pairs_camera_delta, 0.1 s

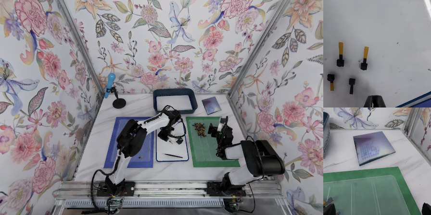R 389 124 926, 21 -52 83, 98 10 -19, 94. L 26 208 910, -2 65 76, -56 62 -55, 6. Camera 873, 1 -64 -76

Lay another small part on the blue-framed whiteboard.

R: position x=+0 y=+0 z=+0 | L: position x=+6 y=+6 z=+6 rotation rx=+0.3 ry=+6.4 rz=+6.2 grip=-4
